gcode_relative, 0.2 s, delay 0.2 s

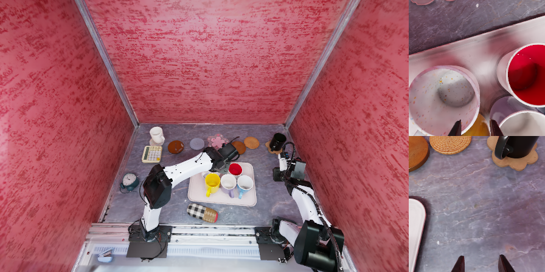R 294 -356 111, 70 0 -72, 0 -100 0, 32. L 297 -39 140, 39 -14 -91, -35 -94 0, 29. Camera -149 37 928, 64 1 -76, 1 -100 0

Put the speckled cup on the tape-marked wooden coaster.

T1 G91 G1 X0.0 Y0.0 Z0.0 A0.0 B0.0 C0.0 S31.5
T2 G91 G1 X0.2 Y-0.2 Z-1.4 A0.0 B0.0 C0.0 S29.8
